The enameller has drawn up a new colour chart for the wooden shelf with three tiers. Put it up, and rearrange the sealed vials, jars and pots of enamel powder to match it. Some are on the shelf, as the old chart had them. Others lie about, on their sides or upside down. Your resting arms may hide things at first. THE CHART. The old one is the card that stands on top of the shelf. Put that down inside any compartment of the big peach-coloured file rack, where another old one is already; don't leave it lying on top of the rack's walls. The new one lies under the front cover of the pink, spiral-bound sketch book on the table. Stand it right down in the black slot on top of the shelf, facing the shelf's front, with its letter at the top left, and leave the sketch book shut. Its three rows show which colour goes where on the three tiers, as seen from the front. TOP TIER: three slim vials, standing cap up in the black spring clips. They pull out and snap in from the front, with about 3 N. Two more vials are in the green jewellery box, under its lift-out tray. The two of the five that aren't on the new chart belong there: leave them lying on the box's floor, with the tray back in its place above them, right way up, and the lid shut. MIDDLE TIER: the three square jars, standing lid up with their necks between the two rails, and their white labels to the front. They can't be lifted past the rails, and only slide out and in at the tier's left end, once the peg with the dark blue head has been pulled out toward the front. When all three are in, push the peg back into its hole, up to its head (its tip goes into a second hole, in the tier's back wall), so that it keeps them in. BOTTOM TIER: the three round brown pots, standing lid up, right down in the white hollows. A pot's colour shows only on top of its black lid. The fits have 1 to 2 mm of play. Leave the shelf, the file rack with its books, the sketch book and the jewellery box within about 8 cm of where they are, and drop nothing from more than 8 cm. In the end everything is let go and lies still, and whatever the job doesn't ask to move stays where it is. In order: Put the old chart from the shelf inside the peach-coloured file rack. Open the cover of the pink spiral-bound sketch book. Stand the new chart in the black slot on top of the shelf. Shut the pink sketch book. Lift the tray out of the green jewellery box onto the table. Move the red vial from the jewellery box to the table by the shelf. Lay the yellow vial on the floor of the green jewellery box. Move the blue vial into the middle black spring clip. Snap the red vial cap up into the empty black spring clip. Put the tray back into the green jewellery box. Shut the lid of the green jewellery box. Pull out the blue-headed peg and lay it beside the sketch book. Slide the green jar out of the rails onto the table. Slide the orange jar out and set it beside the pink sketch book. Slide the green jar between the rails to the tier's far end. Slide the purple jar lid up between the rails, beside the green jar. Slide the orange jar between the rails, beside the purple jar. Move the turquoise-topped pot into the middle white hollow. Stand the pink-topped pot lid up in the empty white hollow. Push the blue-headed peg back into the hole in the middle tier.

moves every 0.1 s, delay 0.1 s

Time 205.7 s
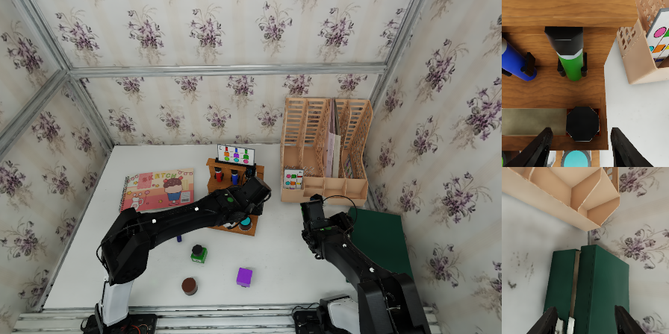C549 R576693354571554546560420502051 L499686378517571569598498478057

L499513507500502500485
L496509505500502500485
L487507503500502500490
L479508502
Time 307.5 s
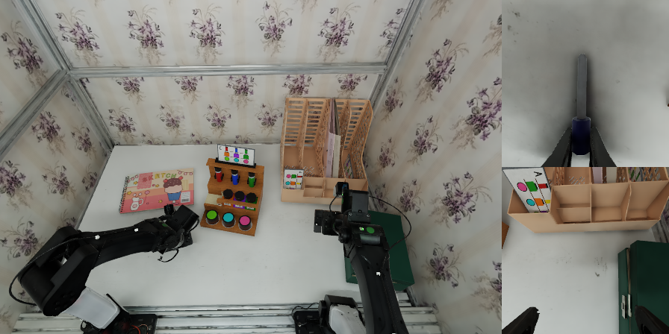C549 R561677350504581558600500493088 L433715354487590543595499530015

R501490498
R501493499
R501497499
hold
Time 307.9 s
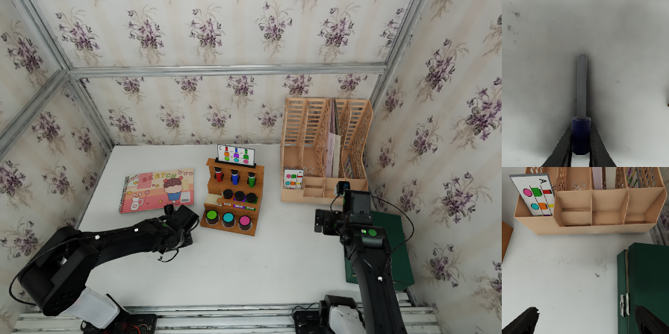C549 R561675350504580560600500493088 L433715354487590543595499530015

hold
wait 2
L495496492496500502490
L490492485492500505490
L493476487493503505490
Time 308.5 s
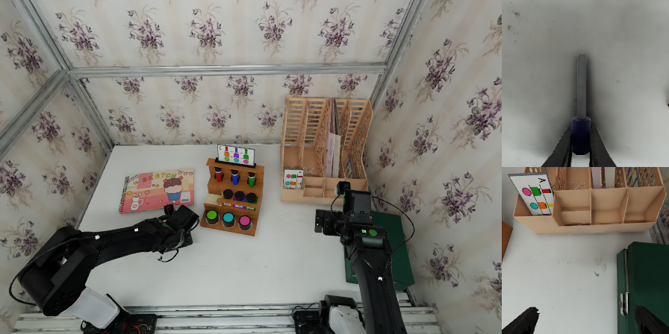C549 R561675349504580560600500493088 L432715354486590541595501530015

L498460491495506504490
L522446501503515501490
L545436513511523498490
L567444514515530496490
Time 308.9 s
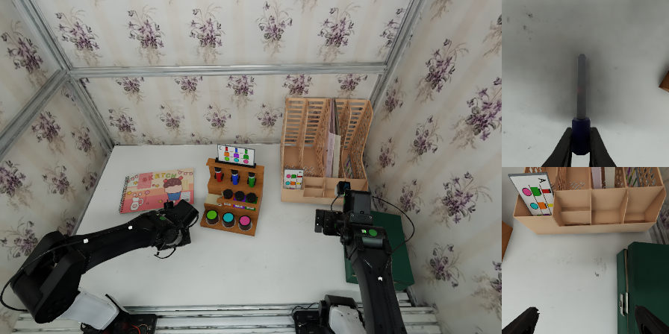C549 R561675349504580560600500493088 L435707352488592538597504523015

L577454511516533495490
L570474504514531496490
L564488501512528497490
L542498511509518498490
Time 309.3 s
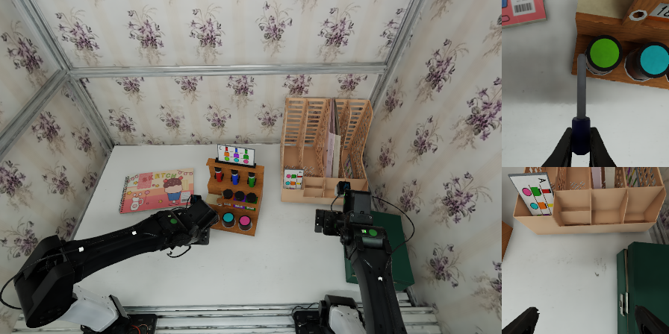C549 R561675349504580560600500493088 L457697351505588547599499490015

L526499523507509498490
L515493531506503497490
L511486534507499497490
L511482527508499496490
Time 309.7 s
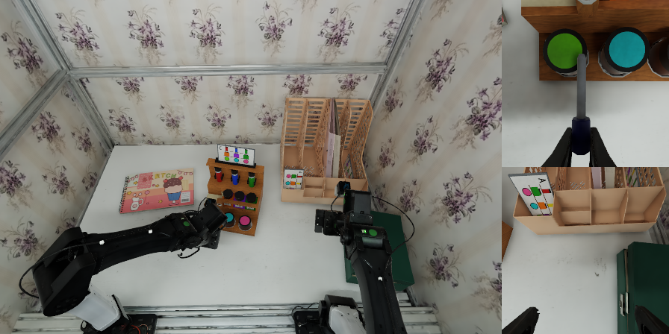C549 R561675349504580560600500493088 L464702354508589545598501479015

L510482520508500496490
L508484514507500496490
L507485514507500497490
L507485514507500496490
